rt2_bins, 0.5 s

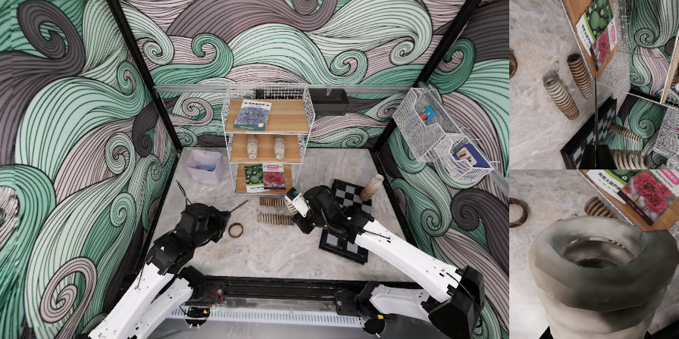R 248 -54 194, 46 40 -79, 75 -65 10, 47. L 209 195 233, 72 -38 -57, 53 -22 82, 3. Camera -101 60 897, 61 7 -79, 8 -100 -2

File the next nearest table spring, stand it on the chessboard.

0 133 111 147 165 120 104 195 126 88 127 115 104 94 255
